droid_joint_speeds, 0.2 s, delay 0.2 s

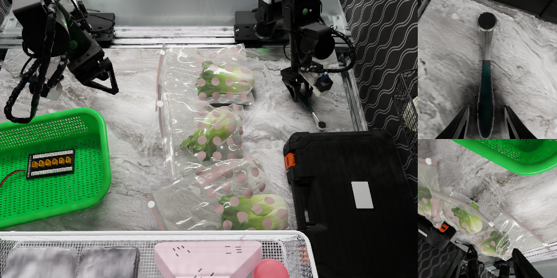R joints 26 108 116 -82 -11 82, 346 -98 242, 16 31 -94, -78 -54 -31, 60. L joints 21 70 17 -3 0 -1, 242 401 16, 51 21 -83, 38 -92 0, 45. Camera 677 113 716, -38 0 -92, 1 100 0

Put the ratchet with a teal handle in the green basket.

[0.00, 0.00, 0.01, -0.01, 0.00, 0.00, 0.36, 0.00, 0.00, 0.00, 0.00, 0.00, 0.00, 0.52]
